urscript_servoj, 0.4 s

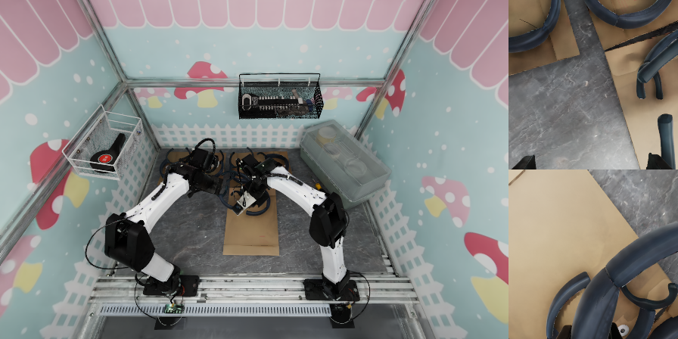R joints 43 116 107 -70 -13 -97, 285 21 145, -3 30 -95, 63 75 22, 20. L joints -21 88 77 -51 -2 -3, 351 179 173, 43 -12 -89, -27 -96 0, 70. Camera -151 -6 914, 63 1 -78, 2 -100 1
servoj([0.7540, 2.0226, 1.8718, -1.2225, -0.2356, -1.6869]) # right
rq_move(201) # right
servoj([-0.3664, 1.5435, 1.3443, -0.8980, -0.0289, -0.0574]) # left
rq_move(62) # left

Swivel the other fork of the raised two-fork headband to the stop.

servoj([0.7367, 2.0165, 1.8626, -1.2497, -0.2170, -1.6818]) # right
rq_move(255) # right
servoj([-0.4784, 1.7269, 1.5940, -0.9987, -0.1381, -0.1570]) # left
